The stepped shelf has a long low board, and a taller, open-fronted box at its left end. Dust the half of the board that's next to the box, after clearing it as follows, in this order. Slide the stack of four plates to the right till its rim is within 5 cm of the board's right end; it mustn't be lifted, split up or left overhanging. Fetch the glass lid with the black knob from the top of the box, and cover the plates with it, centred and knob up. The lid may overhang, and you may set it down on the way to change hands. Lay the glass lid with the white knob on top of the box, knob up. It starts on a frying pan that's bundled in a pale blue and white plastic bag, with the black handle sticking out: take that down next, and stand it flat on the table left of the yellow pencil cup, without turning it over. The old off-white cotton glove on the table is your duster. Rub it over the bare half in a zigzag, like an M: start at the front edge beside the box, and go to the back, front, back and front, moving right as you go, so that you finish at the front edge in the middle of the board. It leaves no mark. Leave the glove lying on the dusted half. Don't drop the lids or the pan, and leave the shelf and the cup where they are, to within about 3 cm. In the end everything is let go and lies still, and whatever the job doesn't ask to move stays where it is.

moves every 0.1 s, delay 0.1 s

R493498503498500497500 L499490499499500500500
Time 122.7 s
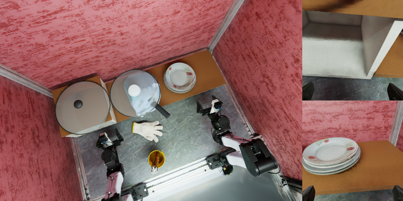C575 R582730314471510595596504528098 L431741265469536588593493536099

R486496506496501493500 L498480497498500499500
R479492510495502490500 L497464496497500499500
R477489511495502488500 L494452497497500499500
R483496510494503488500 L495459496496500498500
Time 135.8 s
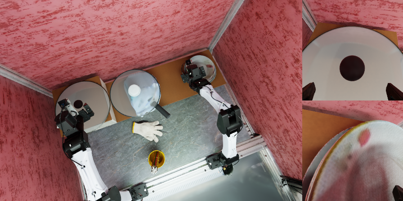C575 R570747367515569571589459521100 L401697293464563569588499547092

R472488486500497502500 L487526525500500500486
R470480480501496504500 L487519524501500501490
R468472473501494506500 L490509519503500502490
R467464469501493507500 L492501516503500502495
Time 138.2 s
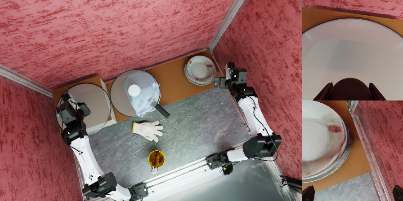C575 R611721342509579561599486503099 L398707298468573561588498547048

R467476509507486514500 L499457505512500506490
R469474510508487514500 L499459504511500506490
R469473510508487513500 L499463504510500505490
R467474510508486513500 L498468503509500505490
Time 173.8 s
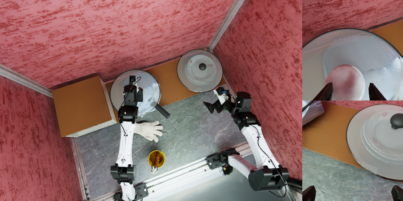C575 R585719313449561560577500564097 L475714326503568574600499497058

L492489502510500500530
L491493502509500500520
L492499504508500500521
L493503506508501500511
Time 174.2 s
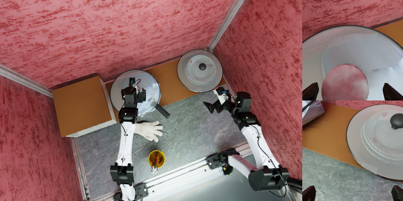C575 R585719313449561560577500564097 L474720327502566575600499498092

L494502508508501500506
L495504509507501500500
L496503509506501500500
L496506508504501500500
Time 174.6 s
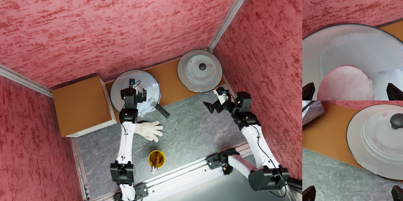C575 R585719313449561560577500564097 L473722329502562578600499498097

L496509505502501500460
L496511503501501500460
L496510501500501500460
L499510500500502499460
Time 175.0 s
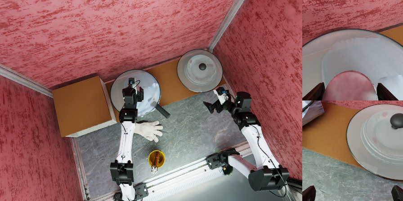C575 R585719313449561560577500564097 L473721330502561579600499498070

L499510500500502499460
L499510500500502499460
L500504498
L501498496
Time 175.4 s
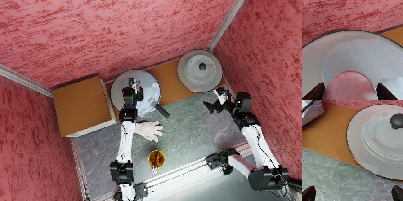C575 R585719313449561560577500564097 L472721331502559581600499498070

L502486494
L503473492
L505456489
L507439489
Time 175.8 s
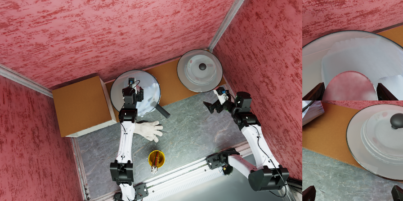C575 R585719313449561560577500564097 L473721329503563577600499498070

L507427491503501500490
L505428496508500500490
L507417500513501500490
L506418504517501500490
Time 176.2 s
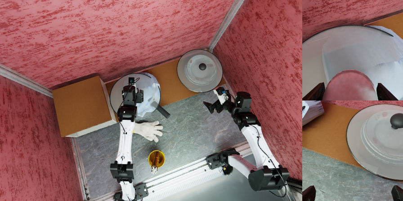C575 R585719313449561560577500564097 L473720324502574567600499498070

L505418509520500500490
L504421511522500500490
L503421513523500499490
L503420514524500499490
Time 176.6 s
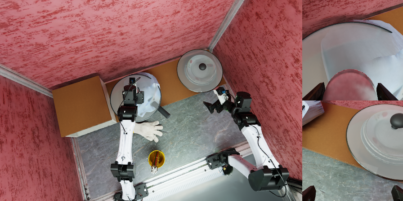C575 R585719313449561560577500564097 L474720322503576565600499497070

L503420514524500499490
L503422514523500500490
L503425513522500499490
L502428510520500499490
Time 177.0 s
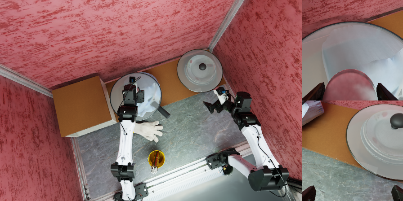C575 R585719313449561560577500564097 L475713324503572569600499497070

L501437505516500500490
L499453503512500500490
L499468501508500500490
L499482499505499500490
